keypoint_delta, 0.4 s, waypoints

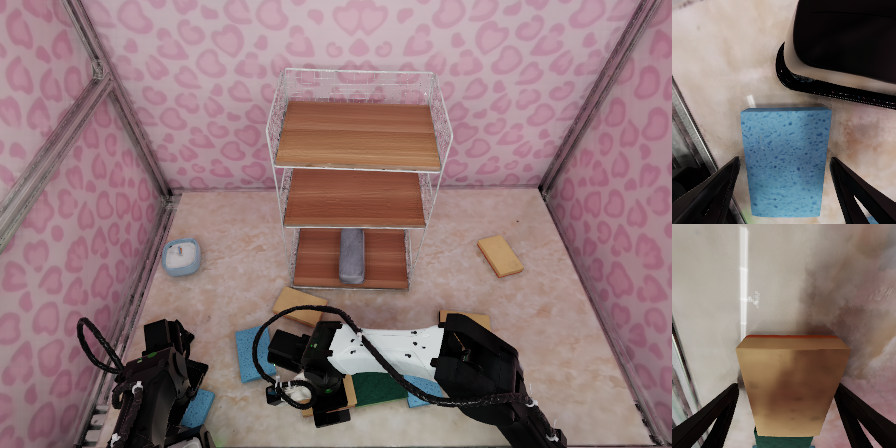R -27 869 254, 0 100 0, -21 0 98, 93. L -329 864 237, -21 98 5, 25 0 97, 93. Camera 885, -1 77 64, 100 1 0

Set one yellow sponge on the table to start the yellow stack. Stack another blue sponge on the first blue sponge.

R500500500491500540509500460 L500500500491500460511500540
